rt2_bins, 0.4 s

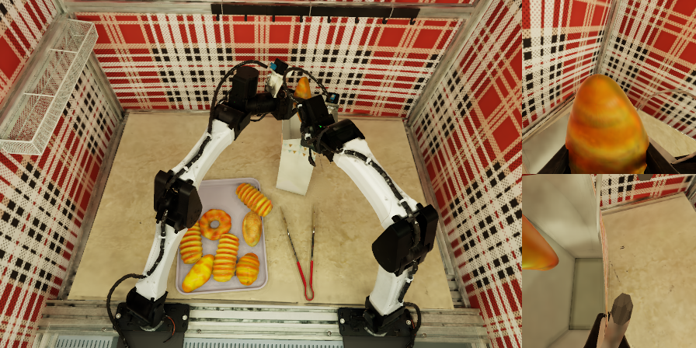R 451 -156 261, 67 -19 -72, -28 -96 0, 2. L 543 -88 313, 38 -91 -19, -87 -42 27, 54. Camera -125 15 970, 53 0 -85, 2 -100 1

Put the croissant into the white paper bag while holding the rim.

0 128 128 128 128 128 128 255 130 127 116 130 128 130 122
